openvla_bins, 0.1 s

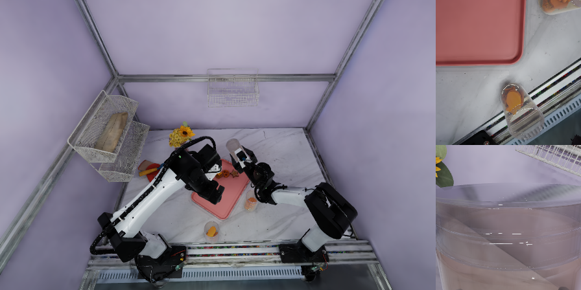R 93 33 854, -48 -70 53, 81 -58 -3, 63. L -35 186 686, 25 57 78, 83 29 -48, 93. Camera 899, 0 -63 -78

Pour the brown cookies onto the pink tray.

146 119 137 124 129 139 139 129 144 123 126 128 141 255
